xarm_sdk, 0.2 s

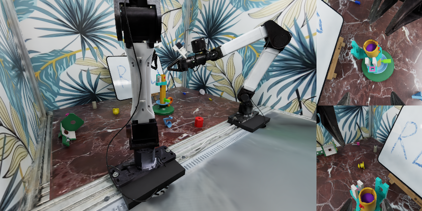R 318 -43 258, 55 79 -28, 82 -57 0, 34. L 313 74 276, 24 -67 -70, -97 -19 -15, 46. Camera -301 462 349, 77 -53 -36, -57 -82 0
right.set_servo_cartesian([318.0, -42.6, 257.5, -179.8, -74.0, 54.9])
right.set_gripper_position(312)
left.set_servo_cartesian([313.1, 74.3, 275.9, -167.8, -43.9, -87.3])
left.set_gripper_position(415)

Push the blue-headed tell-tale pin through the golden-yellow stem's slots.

right.set_servo_cartesian([315.3, -44.2, 256.6, -179.8, -73.3, 54.9])
right.set_gripper_position(311)
left.set_servo_cartesian([312.9, 74.4, 276.0, -167.8, -43.9, -87.3])
